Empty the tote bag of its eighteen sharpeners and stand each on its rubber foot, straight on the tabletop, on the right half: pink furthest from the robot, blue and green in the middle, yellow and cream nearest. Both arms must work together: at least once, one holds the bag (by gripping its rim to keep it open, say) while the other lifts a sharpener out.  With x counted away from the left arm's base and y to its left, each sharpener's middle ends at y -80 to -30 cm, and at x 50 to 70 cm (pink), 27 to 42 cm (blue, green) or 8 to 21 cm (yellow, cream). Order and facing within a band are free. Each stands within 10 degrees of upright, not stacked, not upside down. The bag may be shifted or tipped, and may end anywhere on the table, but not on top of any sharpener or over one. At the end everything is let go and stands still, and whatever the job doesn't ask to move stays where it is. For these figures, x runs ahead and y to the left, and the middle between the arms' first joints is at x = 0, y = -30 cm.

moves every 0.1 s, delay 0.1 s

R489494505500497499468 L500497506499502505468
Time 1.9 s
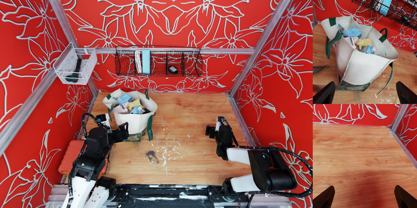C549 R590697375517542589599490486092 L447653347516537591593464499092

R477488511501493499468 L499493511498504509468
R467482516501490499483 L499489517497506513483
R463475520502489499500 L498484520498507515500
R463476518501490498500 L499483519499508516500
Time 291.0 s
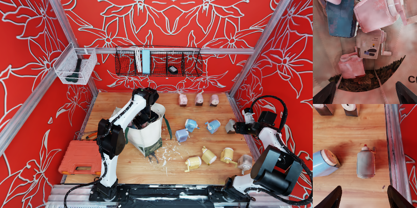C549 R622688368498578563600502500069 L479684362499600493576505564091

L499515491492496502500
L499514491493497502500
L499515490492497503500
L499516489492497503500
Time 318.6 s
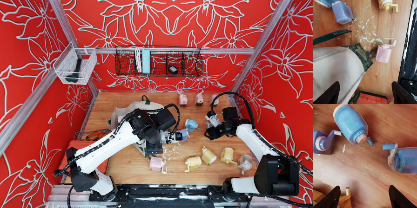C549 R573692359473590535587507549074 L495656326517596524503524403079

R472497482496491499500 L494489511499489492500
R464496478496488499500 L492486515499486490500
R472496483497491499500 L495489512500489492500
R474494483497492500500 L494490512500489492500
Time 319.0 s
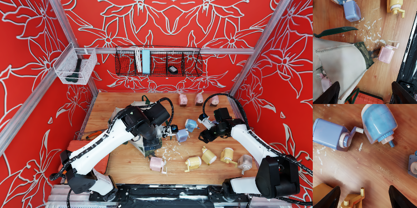C549 R562692354469591527580509559074 L492653329520594526516523404079

R472493482497491500500 L493492513499488492500
R465492479497488500500 L489491517499486492500
R473492483498490500500 L494492514499489493500
R475493483498491500500 L494492513499489493500
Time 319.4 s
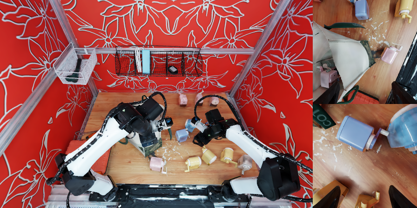C549 R552692349466592521572511569074 L488650333522593529529522407079

R472493480498490500500 L492494514499488493500
R464493476498488500500 L488494517499486492500
R473493482499491500500 L492495513500489494500
R476494483498492500500 L492495513500489494500
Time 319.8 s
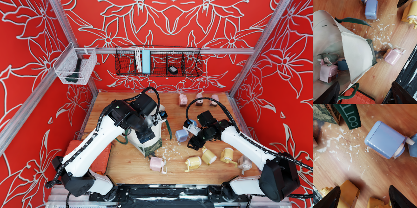C549 R542691342464592515562512578074 L483648336523592531542519411079

R474494481498491499500 L492496514499488493500
R466494477498488499500 L488496518499485493500
R462495473498486499500 L486496519500483492500
R465496475499487498500 L486495518500483492500
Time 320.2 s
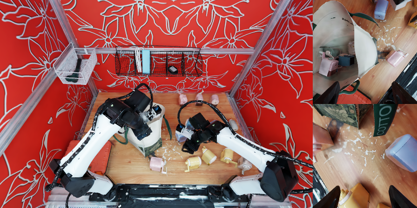C549 R532689336461592510551512585074 L478647340522592532554516418079

R468496477499488498500 L487496518500484492500
R467496478500489497500 L487497518500484492500
R466497478501489496500 L487499519501483493500
R468498479502490496500 L488499518501484493500
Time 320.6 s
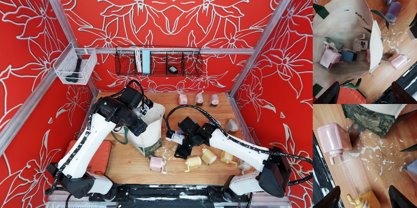C549 R520688328461592503536512592074 L472646343521591535569512428079

R468498480503490496500 L488499518501483493500
R469499483504491495500 L487501519501483493500
R470499485505492495500 L489502518501484494500
R480500491504495496500 L493502516501489495500
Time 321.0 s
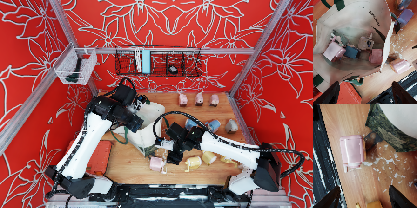C549 R508688321463593501523508597074 L466645347519591538581508441079

R485501494504497496500 L493503515501489495500
R487500495504498496500 L492503515501488495500
R486500495504498496500 L492504515501488495500
R487500494503497497500 L493503514502490495500
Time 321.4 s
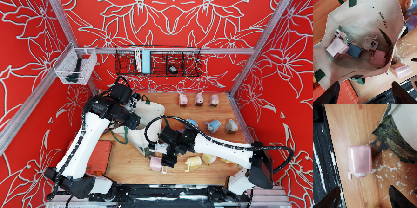C549 R502688319465594502518504598074 L463645349517590540587505451079

R491501496503498497500 L495503514502491496500
R495501499502500497500 L498503513502494497500
R498501499501500497500 L498503513502494497500
L496503513502493497500
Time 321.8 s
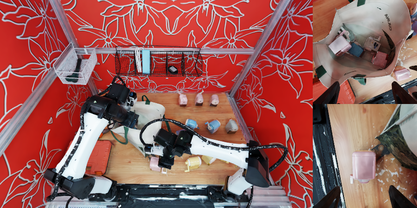C549 R499688317466594504515502599074 L461645350516590541591503458079

L493504514501492497500
L493504514501491497500
L496504513502493497500
L499504512502496498500
